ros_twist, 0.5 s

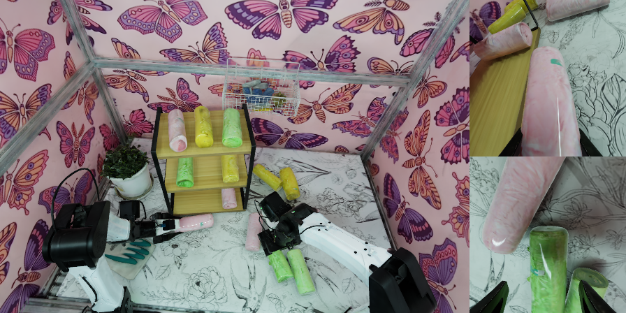R 242 -126 86, 16 7 -98, 41 -91 0, 69. L 307 211 26, 40 -81 -42, -88 -22 -42, 43. Camera -102 2 882, 67 3 -75, 7 -100 3

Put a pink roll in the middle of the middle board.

right_twist: {linear: {x: 0.000, y: 0.000, z: 0.000}, angular: {x: 0.00, y: 0.00, z: 0.00}}
right_gripper: {position: 0.069}
left_twist: {linear: {x: -0.002, y: 0.000, z: 0.002}, angular: {x: 0.00, y: 0.01, z: 0.00}}
left_gripper: {position: 0.024}
